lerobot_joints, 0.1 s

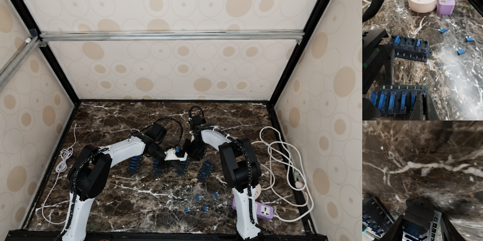R joints 20 123 87 -45 -22 39, 388 -103 25, 1 40 -92, -30 -87 -39, 49. L joints -35 129 91 -34 47 64, 321 -69 60, -23 -73 -64, -95 30 1, 4. Camera -100 -74 929, 62 -1 -79, -2 -100 -1
{"right_j1.pos": 19.5, "right_j2.pos": 123.1, "right_j3.pos": 86.7, "right_j4.pos": -44.6, "right_j5.pos": -21.8, "right_j6.pos": 38.6, "right_grip.pos": 52, "left_j1.pos": -34.8, "left_j2.pos": 128.7, "left_j3.pos": 91.1, "left_j4.pos": -33.5, "left_j5.pos": 47.0, "left_j6.pos": 64.0, "left_grip.pos": 4}

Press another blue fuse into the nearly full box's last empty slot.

{"right_j1.pos": 19.5, "right_j2.pos": 123.1, "right_j3.pos": 86.7, "right_j4.pos": -44.6, "right_j5.pos": -21.8, "right_j6.pos": 38.6, "right_grip.pos": 45, "left_j1.pos": -34.7, "left_j2.pos": 130.6, "left_j3.pos": 92.1, "left_j4.pos": -34.1, "left_j5.pos": 48.0, "left_j6.pos": 64.4, "left_grip.pos": 0}
